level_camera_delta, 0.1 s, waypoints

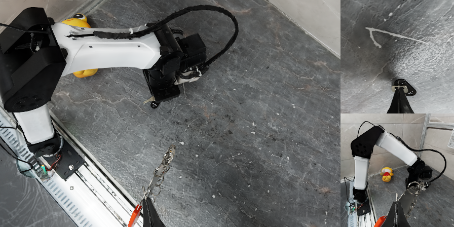R -28 395 -28, -30 18 94, 95 -1 30, 1. L -26 719 255, -6 100 -3, 35 0 -94, 2. Camera 750, 0 97 26, 100 0 0

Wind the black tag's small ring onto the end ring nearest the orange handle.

R500500500499499500499 L499494500501500499498
